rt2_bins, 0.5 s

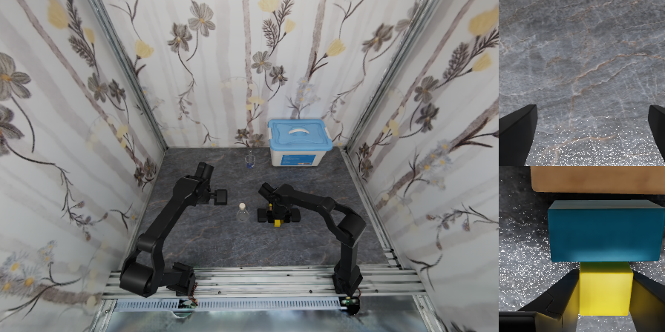R 251 -73 23, -3 -2 -100, -1 -100 2, 22. L 291 235 165, 36 -1 -93, -1 -100 0, 64. Camera -121 64 894, 63 -1 -77, -1 -100 0

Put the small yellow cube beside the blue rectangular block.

0 127 128 127 127 127 129 139 128 128 128 128 128 128 64
